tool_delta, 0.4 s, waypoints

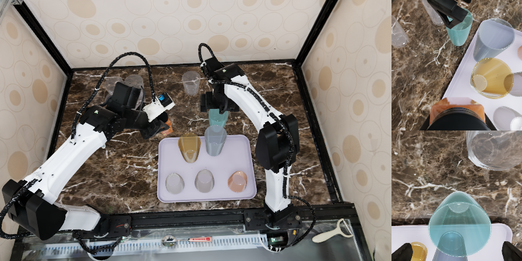R 75 791 498, -1 98 18, 100 0 1, 93. L -120 706 393, 58 75 33, 47 2 -88, 40. Camera 942, -1 89 46, 100 1 0

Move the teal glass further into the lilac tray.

R495502550501500500501 L450503557500501500460
